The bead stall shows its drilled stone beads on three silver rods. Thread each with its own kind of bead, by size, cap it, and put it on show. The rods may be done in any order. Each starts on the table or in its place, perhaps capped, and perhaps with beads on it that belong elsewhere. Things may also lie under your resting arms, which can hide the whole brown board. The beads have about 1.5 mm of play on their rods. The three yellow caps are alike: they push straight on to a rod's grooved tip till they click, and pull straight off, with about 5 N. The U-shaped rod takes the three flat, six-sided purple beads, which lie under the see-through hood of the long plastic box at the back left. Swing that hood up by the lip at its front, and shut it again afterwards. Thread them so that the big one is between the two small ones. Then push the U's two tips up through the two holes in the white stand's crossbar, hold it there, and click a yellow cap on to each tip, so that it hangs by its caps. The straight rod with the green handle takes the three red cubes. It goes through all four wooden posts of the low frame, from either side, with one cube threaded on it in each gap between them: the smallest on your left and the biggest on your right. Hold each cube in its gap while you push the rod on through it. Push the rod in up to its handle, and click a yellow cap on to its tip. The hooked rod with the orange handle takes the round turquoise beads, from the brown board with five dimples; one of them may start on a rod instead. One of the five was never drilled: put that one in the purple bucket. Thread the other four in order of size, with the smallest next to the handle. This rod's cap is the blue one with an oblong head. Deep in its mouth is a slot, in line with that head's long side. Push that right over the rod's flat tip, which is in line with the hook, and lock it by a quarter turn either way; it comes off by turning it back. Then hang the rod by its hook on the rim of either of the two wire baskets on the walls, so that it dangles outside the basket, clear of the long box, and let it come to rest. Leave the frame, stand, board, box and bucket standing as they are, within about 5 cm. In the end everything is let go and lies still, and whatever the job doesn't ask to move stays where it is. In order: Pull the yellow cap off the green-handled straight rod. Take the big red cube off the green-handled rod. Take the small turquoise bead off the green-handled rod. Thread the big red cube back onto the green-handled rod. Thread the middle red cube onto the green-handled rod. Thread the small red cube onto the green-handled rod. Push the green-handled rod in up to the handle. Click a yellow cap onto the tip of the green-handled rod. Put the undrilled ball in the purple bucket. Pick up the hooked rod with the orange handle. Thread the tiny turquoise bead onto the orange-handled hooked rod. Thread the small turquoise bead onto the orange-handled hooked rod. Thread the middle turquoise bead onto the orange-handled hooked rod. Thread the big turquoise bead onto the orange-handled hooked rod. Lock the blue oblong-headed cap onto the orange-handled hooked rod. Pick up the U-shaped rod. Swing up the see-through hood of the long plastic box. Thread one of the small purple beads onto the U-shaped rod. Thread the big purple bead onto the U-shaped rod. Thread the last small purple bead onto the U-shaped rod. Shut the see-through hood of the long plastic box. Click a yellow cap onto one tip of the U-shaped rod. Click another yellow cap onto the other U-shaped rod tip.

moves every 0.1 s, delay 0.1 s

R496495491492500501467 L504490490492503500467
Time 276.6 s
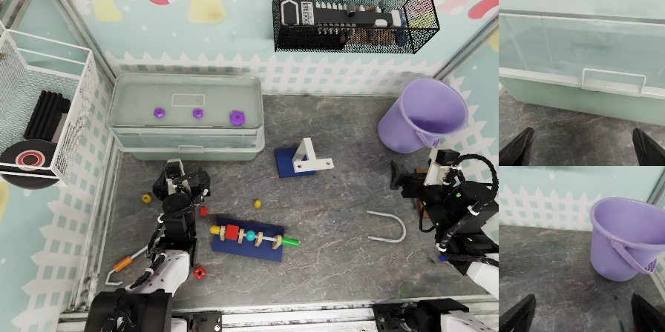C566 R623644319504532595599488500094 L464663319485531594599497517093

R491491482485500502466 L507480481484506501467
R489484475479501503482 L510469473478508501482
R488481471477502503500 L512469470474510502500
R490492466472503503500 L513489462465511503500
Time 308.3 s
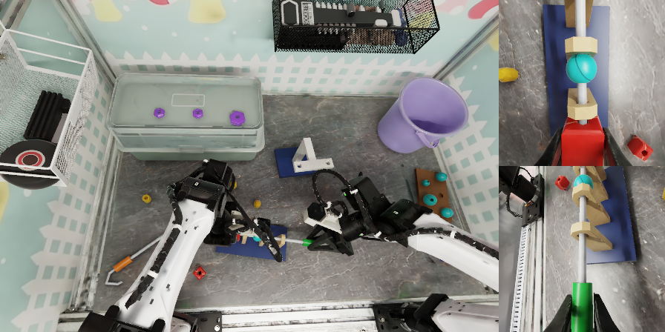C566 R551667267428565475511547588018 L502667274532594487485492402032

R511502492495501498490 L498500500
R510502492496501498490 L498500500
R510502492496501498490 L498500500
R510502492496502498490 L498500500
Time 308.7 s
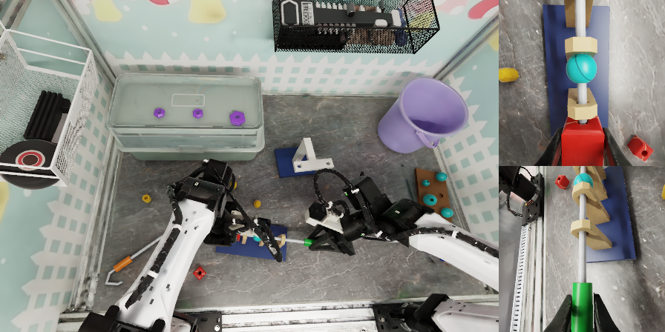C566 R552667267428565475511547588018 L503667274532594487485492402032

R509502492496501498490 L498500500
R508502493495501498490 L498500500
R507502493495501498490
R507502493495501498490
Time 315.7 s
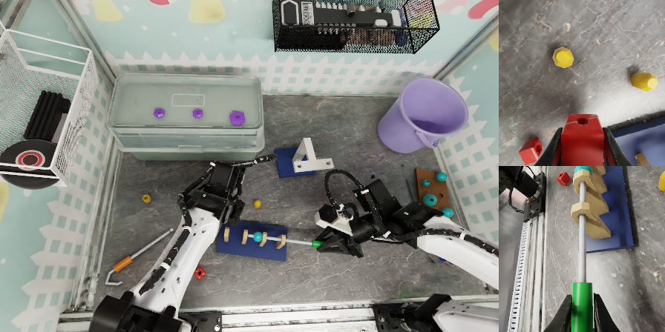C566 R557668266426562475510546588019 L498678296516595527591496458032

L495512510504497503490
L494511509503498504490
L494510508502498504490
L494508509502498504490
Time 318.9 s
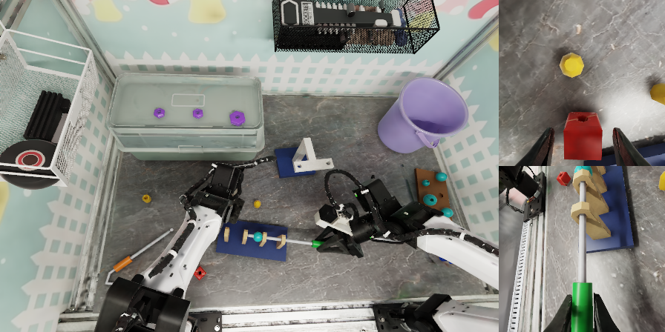C566 R557668266426562475510546588019 L497681299512595530592500461054

L497470489490487497500
L497481485485482497500
L497487483482479497500
L497493481480477496500
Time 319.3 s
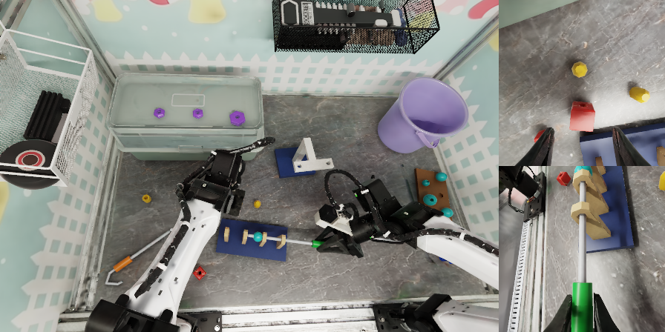C566 R557668266426562475510546588019 L497670300512595527596496472054

L498495479479476496500
L498493478479475496500
L499491478480475496492
L499490477480475496492
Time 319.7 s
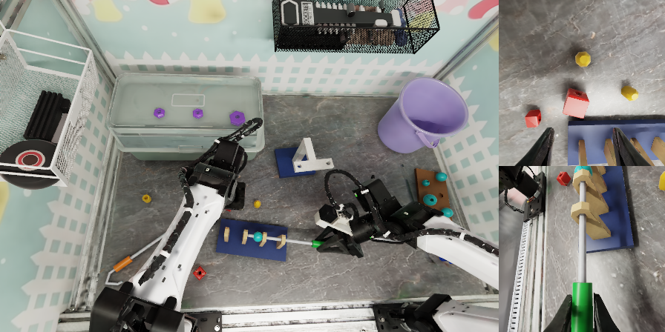C566 R557668266426563475510546588019 L498667298512598515599489494052

L499491476479475496495
L499491475479475496500
L500491475478475496500
L501491474478475496500
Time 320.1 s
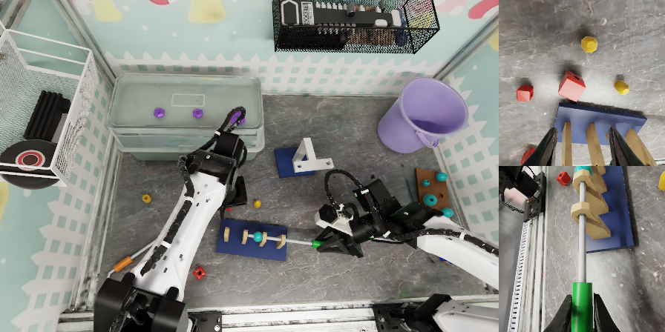C566 R557668266426563475510546588019 L499664295514599505598485516047

L502490474478475496500
L503490474478475496500
L503490474478474496500
L504490474478474496500
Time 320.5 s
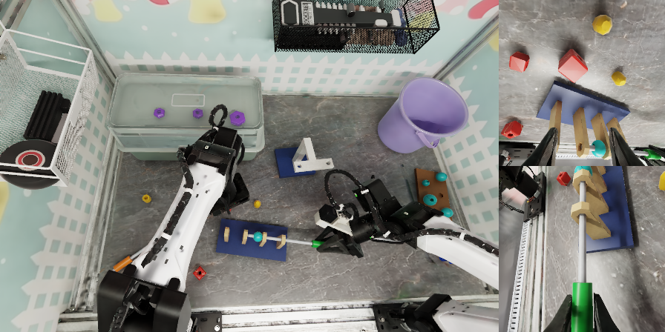C566 R557668266426563475510546588019 L500661292520598493590485540047

L504491474478474496500
L505491474478475496500
L506491475478475496500
L506491476478475496500
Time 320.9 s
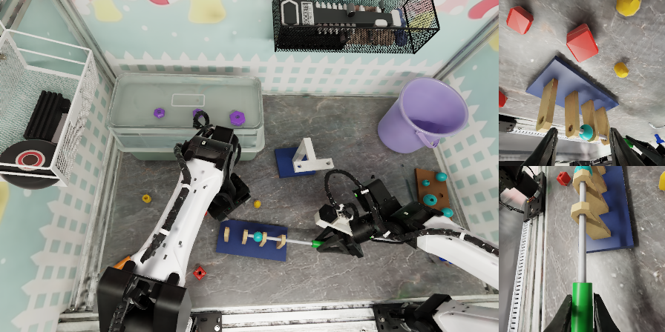C566 R557668266426563475510546588019 L502659287527595484578488562047

L506492477478475496500
L506492477477475496500
L507494477477475496500
L507495477476475495500
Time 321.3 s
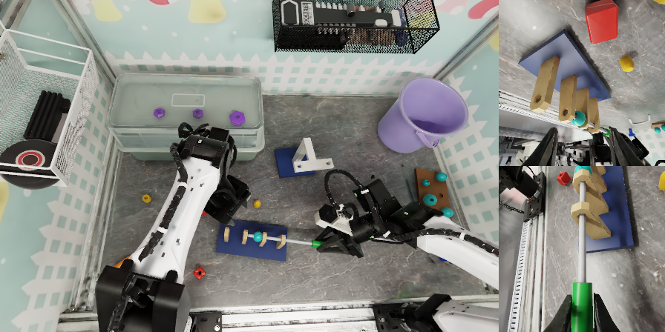C566 R557668266426563475510546588019 L505656284537590477559496581047

L507498476476474495500
L507500475475474495500
L507500477476474496500
L508498481478475495500
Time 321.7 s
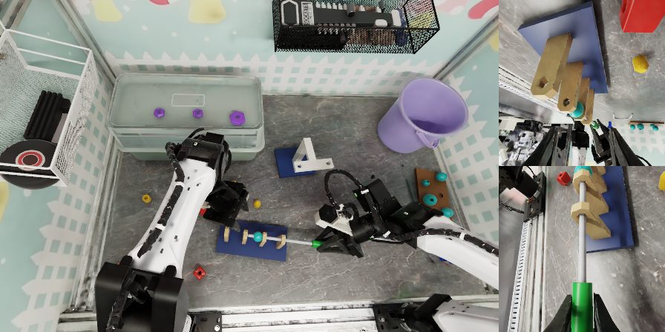C566 R557668266426563475510546588019 L507657280547583471539509592047

L509499485483480496500
L509500486487485496500
L508499488491489497500
L508499487492492497500
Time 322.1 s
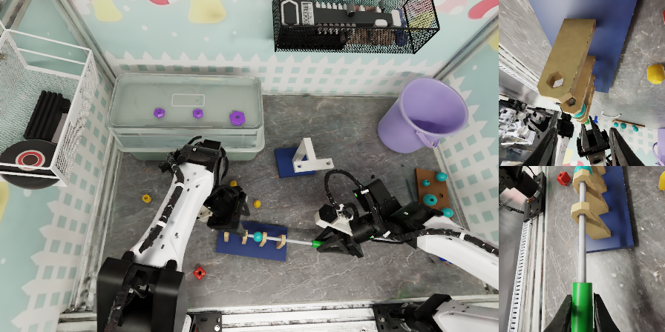C566 R557668266426563475510546588019 L509659278554578469524521595047

L508498487494493497500
L508499487494493497500
L506497487495495498500
L505495489496496498500
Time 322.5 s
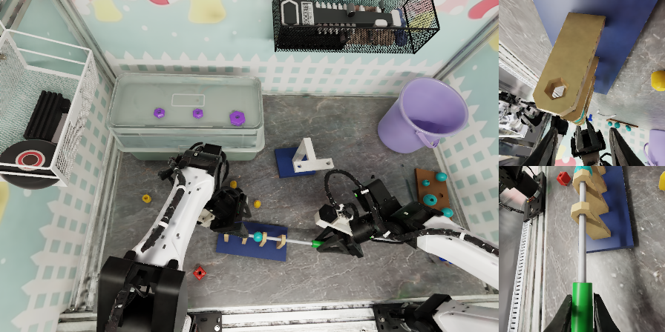C566 R557668266426563475510546588019 L511661277558576470517525595047

L503494489496498498500
L502493488496498498500
L501493488496499498500
L501494488496499498500
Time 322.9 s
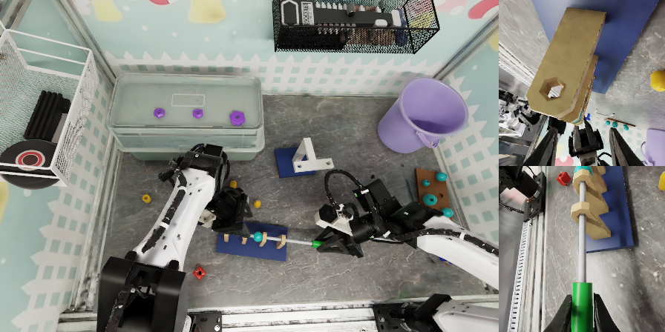C566 R557668266426563475510546588019 L511661277558576471515525596047

L501494489496499499500
L500496490496499500500
L500497493497500500500
L499499495
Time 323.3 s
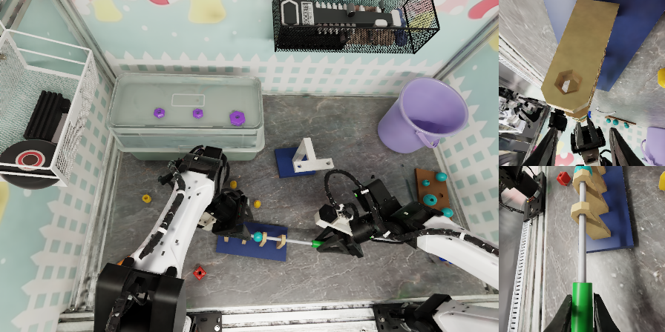C566 R557668266426563475510546588019 L512660275560574470515526595047

L499500497
hold
hold
hold
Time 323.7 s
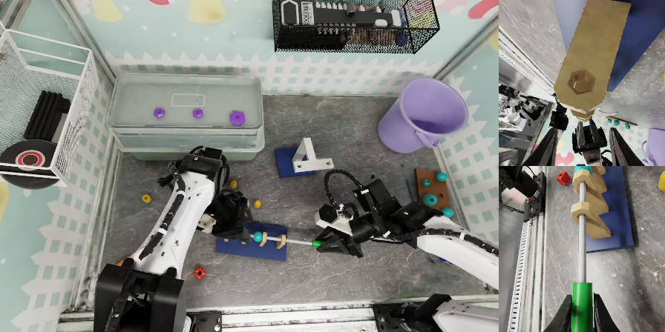C566 R557668266426563475510546588019 L512660274560574469515528595047

hold
L504507498
L508511497
L511514497
L512512502503499499500
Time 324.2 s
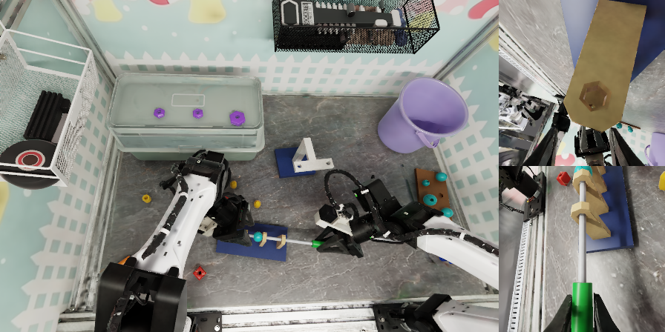C566 R557668266426563475510546588019 L513662271559573466516531594047

L510510505504498499500
L509509507504498499500
L509507507504498499500
L509507506504498499500
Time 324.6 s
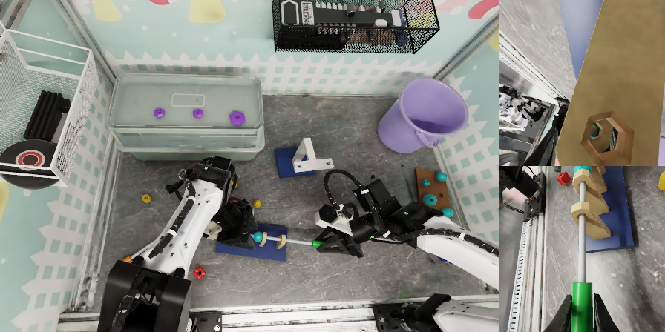C566 R557668266426563475510546588019 L515665270559573466516531594047

L508508505503499499500
L508507506503499499500
L506504507503499499500
L505503507503498499500
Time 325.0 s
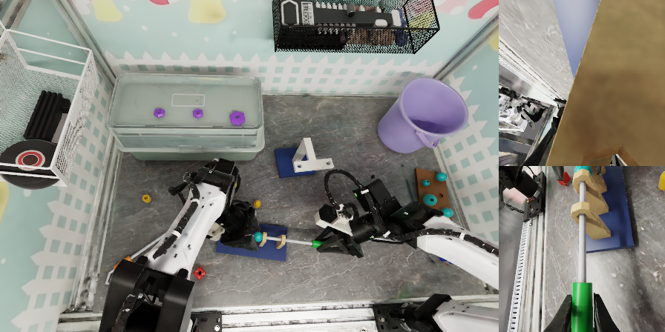C566 R557668266426563475510546588019 L517667269559574466516530594047

L503503506502498499500
L503502506
L503501507503499499500
L503501507503499499500
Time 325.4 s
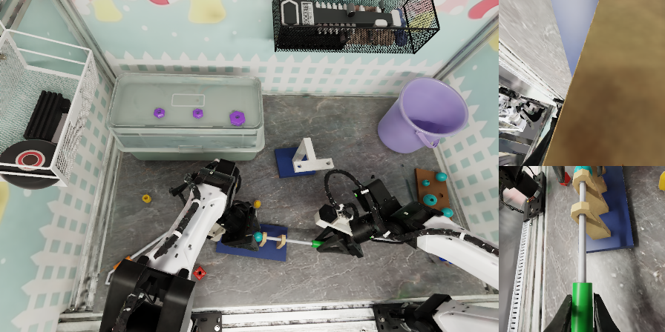C566 R557668266426563475510546588019 L517667270559574467515530594047

L502501506
L502501504
L501500502
hold
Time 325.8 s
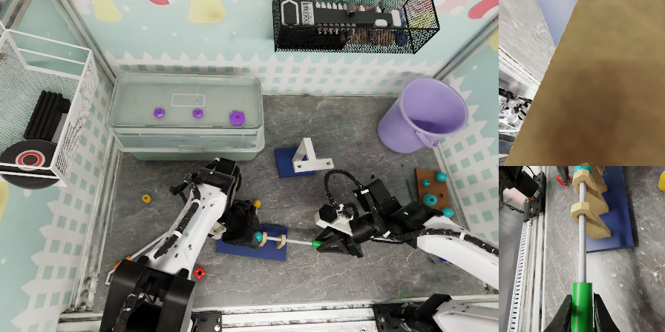C566 R557668266426563475510546588019 L518667271560574469515528595047

hold
hold
L500500499500500500460
L500500499500500500460
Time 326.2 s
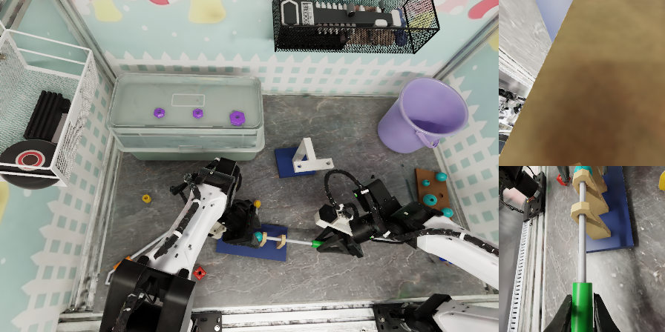C566 R557668266426563475510546588019 L518667271560574469514528595036

L500500500500500500475
L500501501500501500476
L500501501500501500476
L500501501500500500476
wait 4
R507500498
R514501497500501500490
R520501495
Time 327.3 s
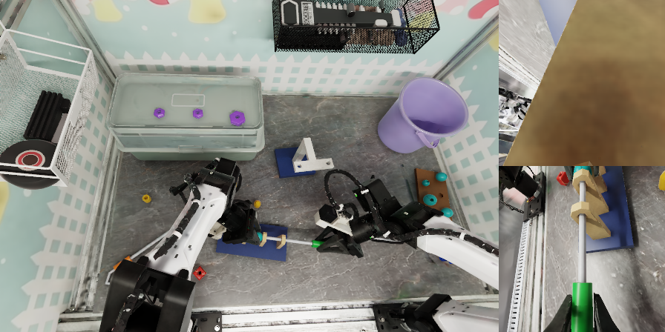C566 R557668266426563475510546588019 L518667271560574469514528595025

R525501493
R527501492
R527501492
R527501491
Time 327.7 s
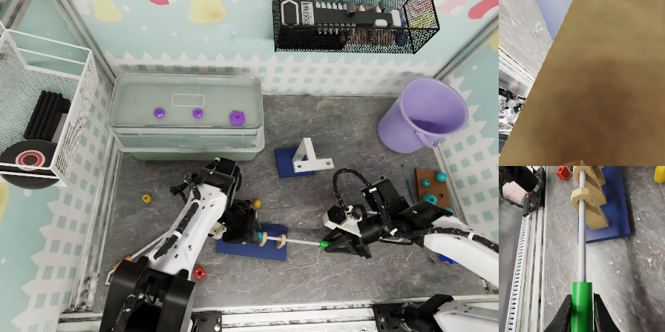C566 R563669266426563476510545589018 L518667271560574469514528595025

R527500491
R527500491498502500490
R526499491
R518499492
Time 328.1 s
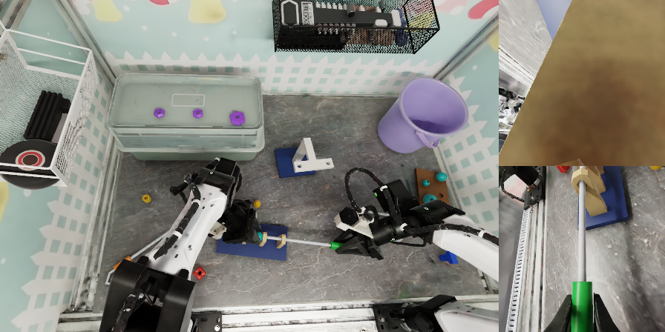C566 R571669265426563476510545589018 L518667271560574469514528595025

R517499492
R515499493
R516499492
R512499493
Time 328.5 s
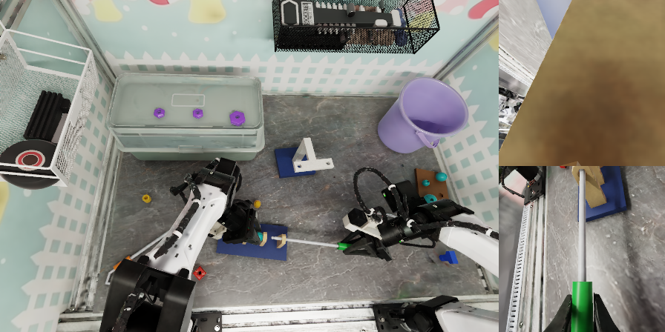C566 R575669264426564477510544589018 L518667271560573469514528595025

R510499493
R510499493
R511498493497502501490
R512498492497502501490
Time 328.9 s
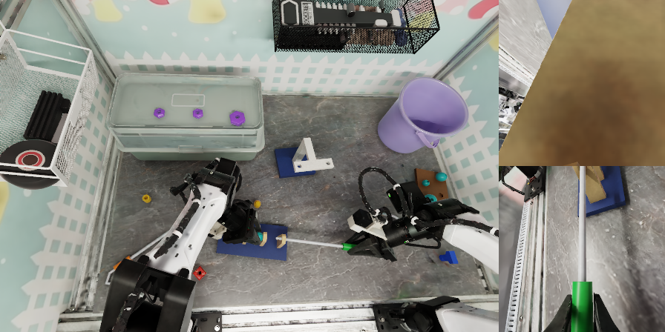C566 R578669264427564477510544589018 L518667271560573469514528595025

R510498492497502501490
R507498493497502501490
R504499494497502501490
R502499494497502501490
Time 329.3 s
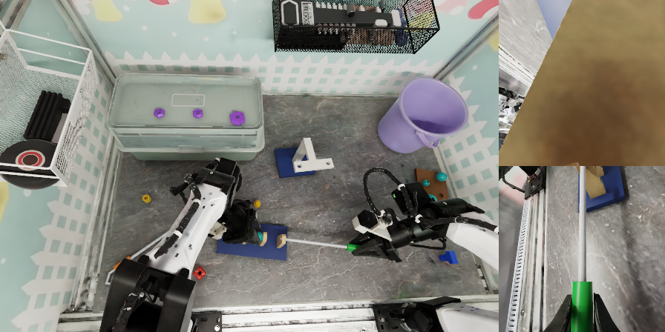C566 R581669264427564477510544589019 L518667271560573469514528595025

R502498494497502501490
R502498494497502501490
R502498494497502501490
R501499495497502501490
R500499496
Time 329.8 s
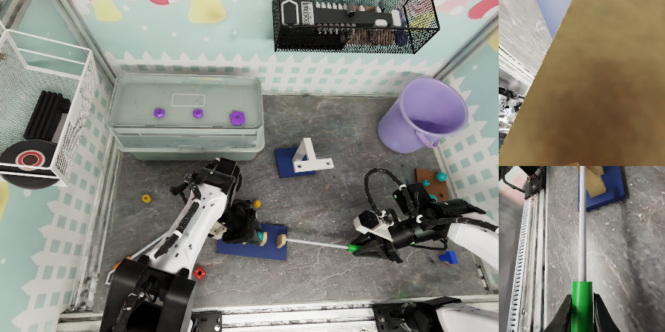C566 R582669263427564477511544589019 L518667271560573469514528595025

R499499497
R499499498
R499498498
R499498499
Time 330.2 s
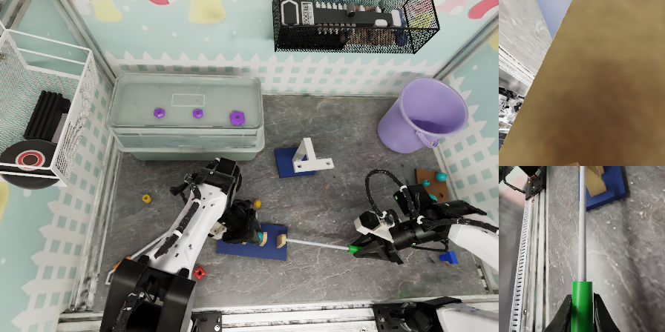C566 R582669263426564477512545588019 L518667271560573469514528595025

R499499499
hold
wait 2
L494485501
L488470501
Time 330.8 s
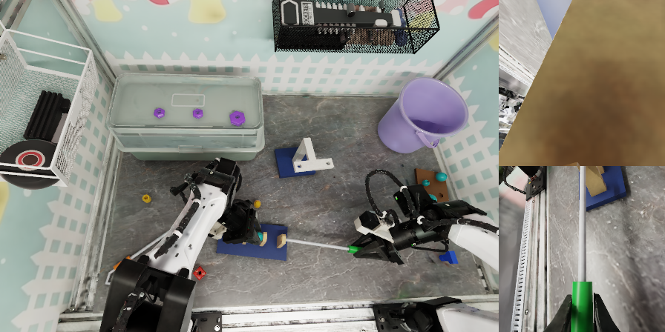C566 R582669262426563477512546588019 L518667271560574469515528595025

L487464500504504498490
L487465494506508496490
L490471486510513494490
L493475485513516492490
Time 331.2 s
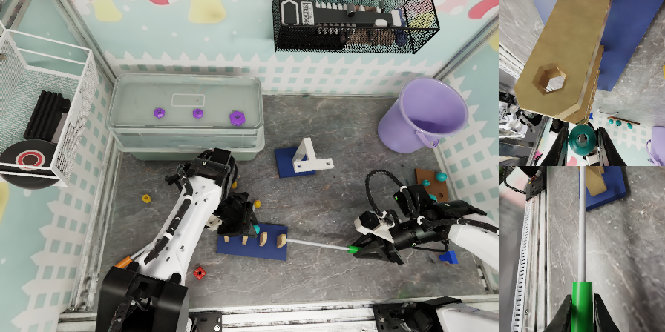C566 R582669262426563477512546588019 L515661274559576472519521596025

L495477488516518491490
L497479490518519491490
L499480492519519491490
L501480494520520490490
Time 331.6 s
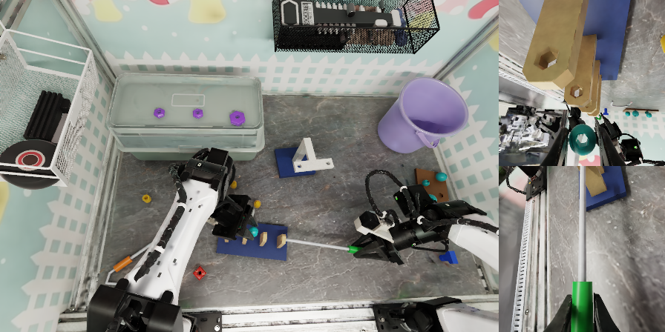C566 R582669262426563477512546588019 L514657273559576473537505593025

L503480495521520490490
L504481495521520490490
L505481496521520490490
L507482497522521490490
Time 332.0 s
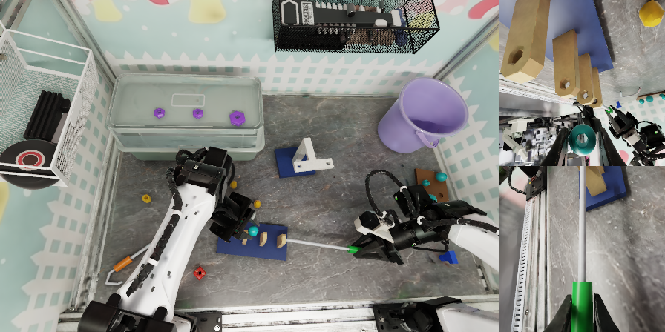C566 R582669262426563477512546588019 L514654273559577477553485584025

L508483499523521490490
L509483501524521490490
L510484503525521490490
L511484504525521490490
